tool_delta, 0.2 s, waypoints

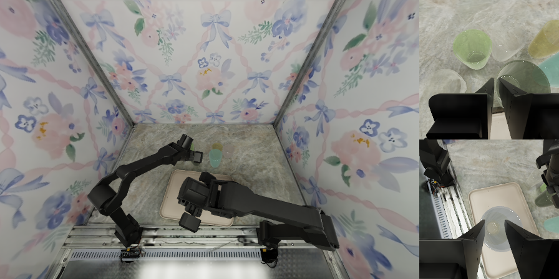R -66 554 153, -49 83 27, 38 -7 92, 28. L -114 692 438, 18 83 53, 97 -6 -23, 5. Camera 795, 0 78 63, 100 0 0

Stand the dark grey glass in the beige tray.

R493556496495500512499 L468479463490498514495
